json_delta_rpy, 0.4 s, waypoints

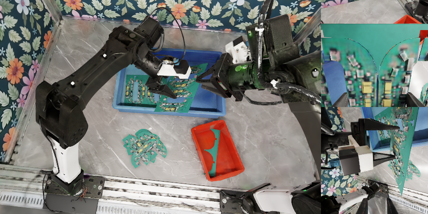R 269 -74 346, 23 64 -73, -21 -70 -68, 18. L 323 -14 207, -22 -75 -62, -95 30 -3, 68. Camera -10 16 824, 38 2 -92, 10 -99 2

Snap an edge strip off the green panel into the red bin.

{"right": {"position": {"x": 8.7, "y": -7.2, "z": -22.9}, "rotation": {"roll": -0.1, "pitch": -0.8, "yaw": 0.1}, "grip": 0.34}, "left": {"position": {"x": -0.1, "y": 0.1, "z": 0.0}, "grip": 0.68}}
